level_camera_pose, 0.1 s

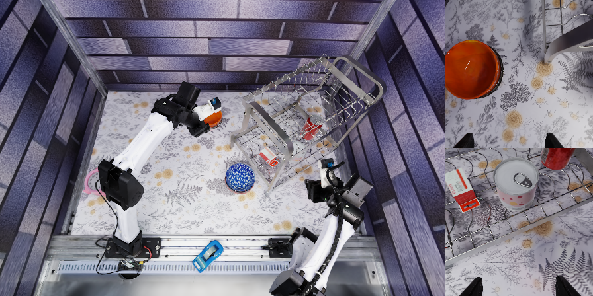R 346 822 294, -10 70 70, 99 0 14, 60. L -63 779 508, 38 86 35, 49 14 -86, 60. Camera 980, 1 89 46, 100 -1 0
R586705323490570570599500514060 L484695377538586535549514414060

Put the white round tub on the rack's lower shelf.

R586706323489570570599501514060
